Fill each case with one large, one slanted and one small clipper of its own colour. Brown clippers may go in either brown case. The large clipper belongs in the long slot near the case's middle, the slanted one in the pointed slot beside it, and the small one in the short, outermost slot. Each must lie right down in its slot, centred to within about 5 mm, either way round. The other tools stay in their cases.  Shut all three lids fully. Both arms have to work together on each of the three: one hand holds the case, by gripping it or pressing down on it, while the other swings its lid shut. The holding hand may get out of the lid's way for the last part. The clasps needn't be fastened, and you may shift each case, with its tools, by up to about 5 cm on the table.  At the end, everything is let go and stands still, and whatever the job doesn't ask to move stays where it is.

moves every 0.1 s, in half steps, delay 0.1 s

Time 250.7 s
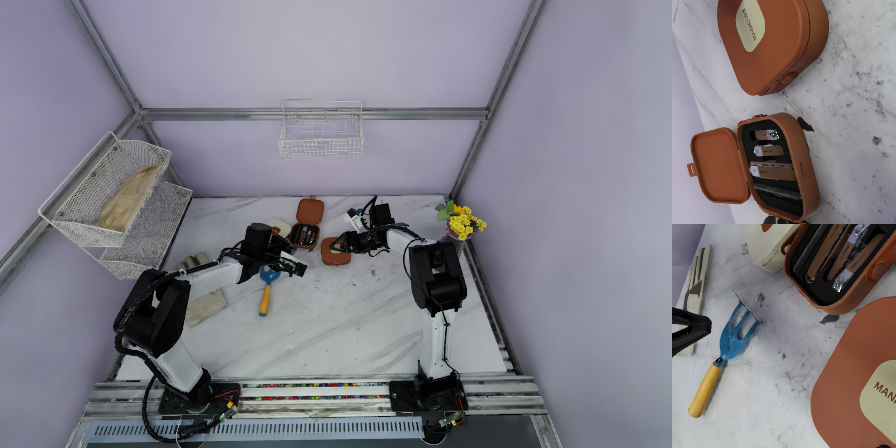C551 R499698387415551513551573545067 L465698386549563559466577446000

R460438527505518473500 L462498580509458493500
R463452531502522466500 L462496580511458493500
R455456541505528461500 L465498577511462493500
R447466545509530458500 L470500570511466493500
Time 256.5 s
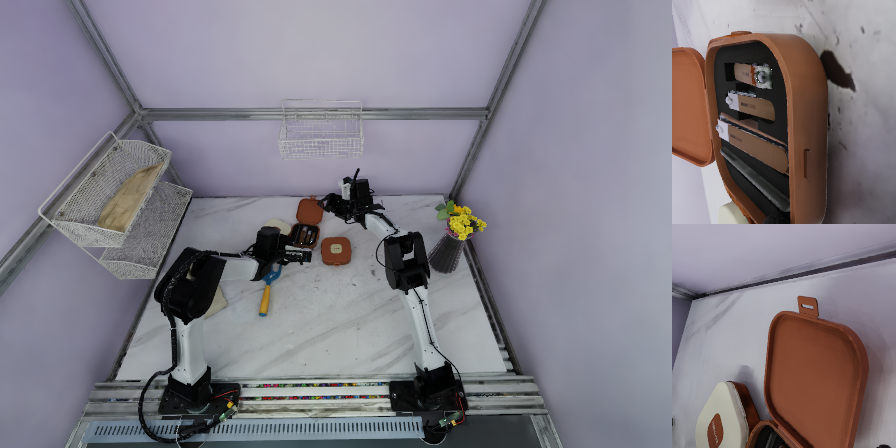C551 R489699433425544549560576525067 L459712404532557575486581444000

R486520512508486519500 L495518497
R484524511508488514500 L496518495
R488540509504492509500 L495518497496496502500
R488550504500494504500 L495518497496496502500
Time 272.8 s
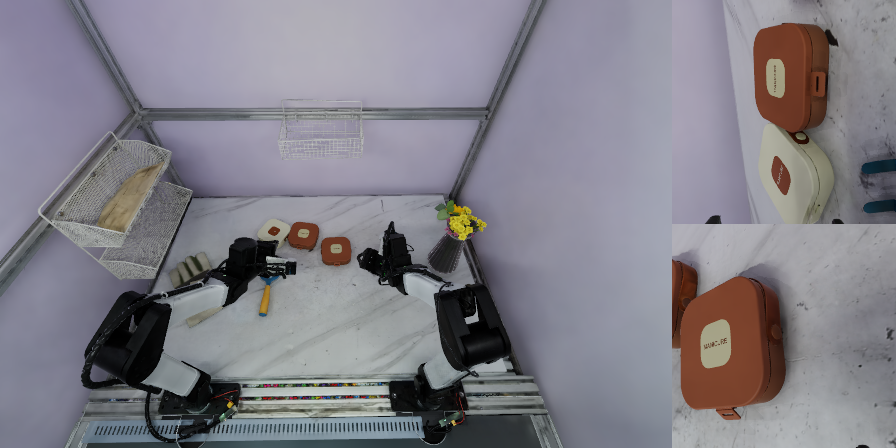C551 R524703377458566562581558494050 L450692382532552579490585448050

R497416552538502506500
R498430546534500506500
R495446539526500504500
R494458529521498503500
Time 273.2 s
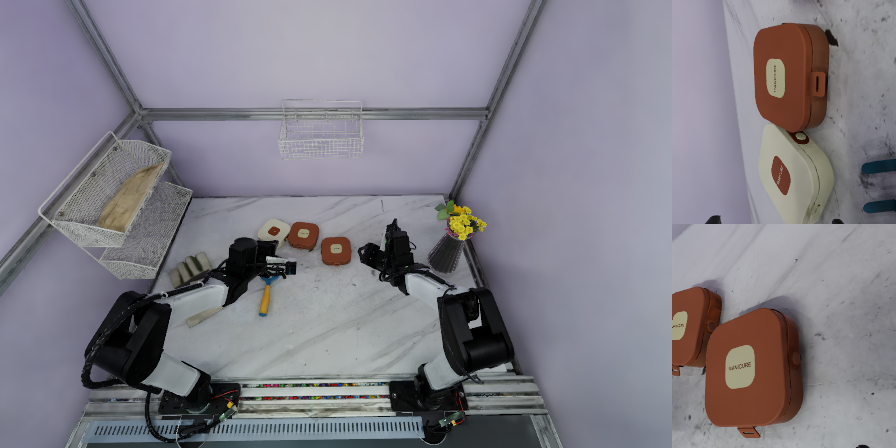C551 R524697381457559568580559498050 L450692382532552579490585448050

R493470519515498502500
R495484509509498501500
R496494502
hold
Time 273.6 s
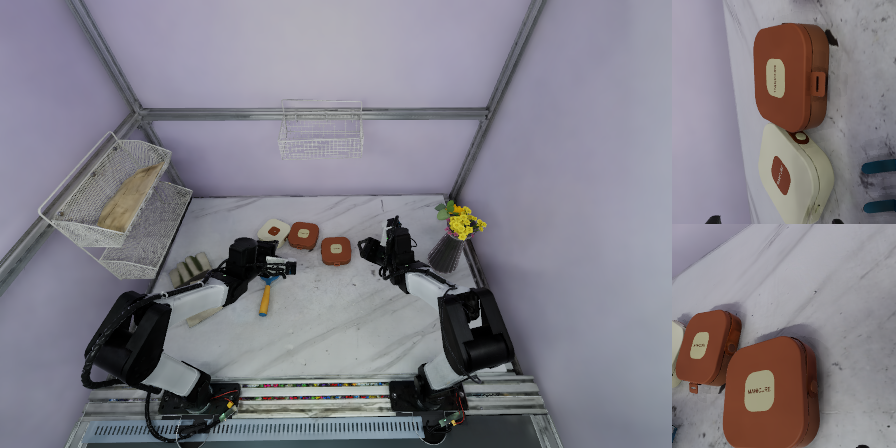C551 R524693384457553573580560503050 L450692382532552579490585448050

hold
hold
hold
hold
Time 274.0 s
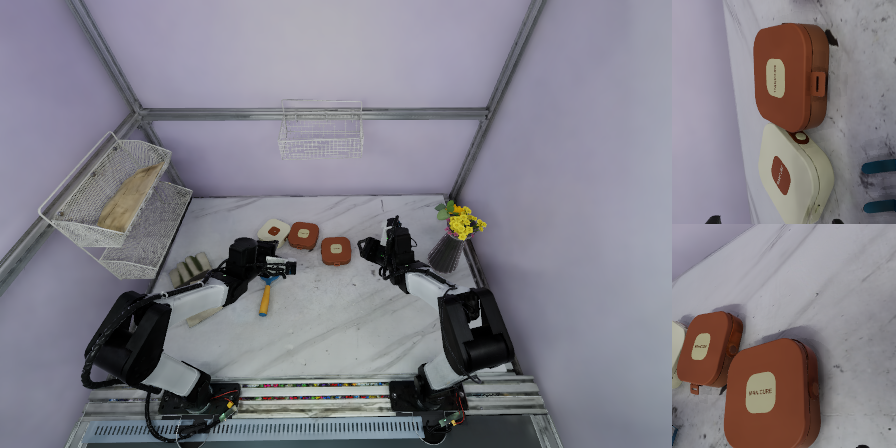C551 R523693384457553573580560504050 L450692382532552579490585448050

hold
hold
hold
hold
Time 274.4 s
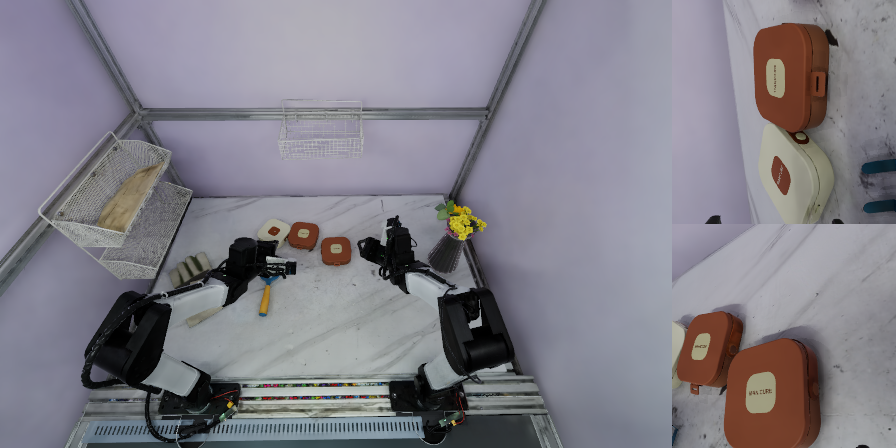C551 R523693384457553573580560504050 L450692382532552579490585448050

hold
hold
hold
hold
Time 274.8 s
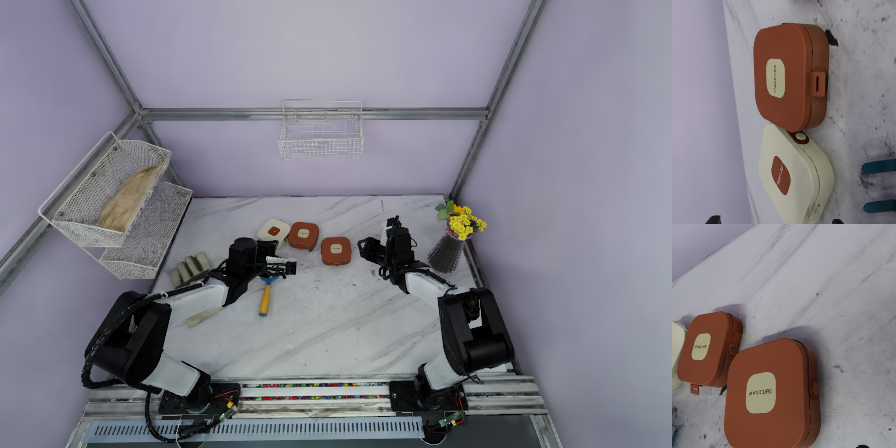C551 R523693384457553573580560504050 L450692382532552579490585448050

done
